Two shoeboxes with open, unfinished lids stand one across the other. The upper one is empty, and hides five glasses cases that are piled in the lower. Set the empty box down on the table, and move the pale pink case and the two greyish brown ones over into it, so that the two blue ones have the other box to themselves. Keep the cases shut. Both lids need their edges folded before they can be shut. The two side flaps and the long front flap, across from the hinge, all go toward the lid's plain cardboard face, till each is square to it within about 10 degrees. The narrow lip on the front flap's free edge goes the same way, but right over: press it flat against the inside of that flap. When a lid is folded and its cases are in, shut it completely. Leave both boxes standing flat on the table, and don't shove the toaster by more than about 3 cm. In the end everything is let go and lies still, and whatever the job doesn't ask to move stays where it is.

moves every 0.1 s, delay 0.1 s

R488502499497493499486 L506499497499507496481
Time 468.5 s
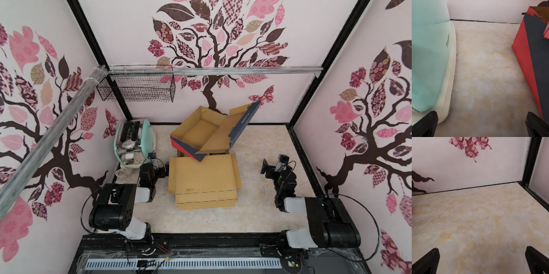C550 R590691369509522597599507489094 L433706374501543590600497501094

R477503498494487497486 L511499494497515493481
R466503496492481496478 L517498490496521490469
R459501497492477495486 L522495489496526489479
R456501498491475494478 L528493488496529488469
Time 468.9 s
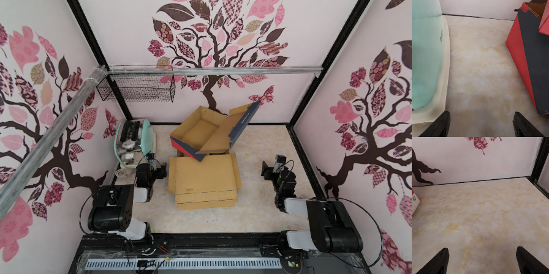C550 R584693368498529596600505501067 L435706372515546588599488489056

R456502498490475494485 L529493489496531487479
R456503496490474494478 L530490489497531487469
R456503494490474494486 L530489488497531487480
R456505493490474494478 L531492485497530487479
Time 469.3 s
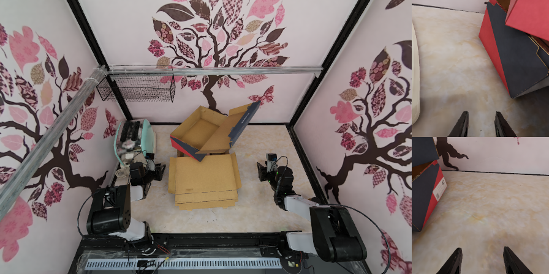C550 R574694368480537591598501521043 L439705370538546580592477469022

R455504493490474495485 L531494483496528488489
R456503492490474495478 L532495481497521491490
R457504492490474495486 L533492480498514494500
R458507491490476495483 L526483484500509496500
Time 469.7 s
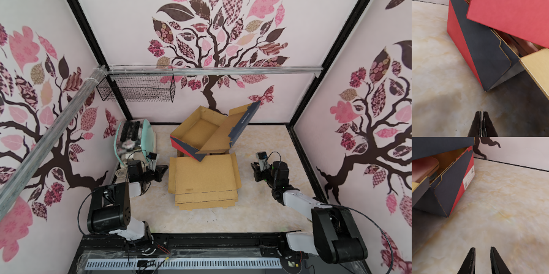C550 R562694367462546580590500543014 L447704367559544568581467452000

R458510490490478495490 L519475487500506497500
R460509490492484497500 L512472492499503497500
R463506491495490498500 L510472494498502497500
R469496493497495499500 L514472496498502498500
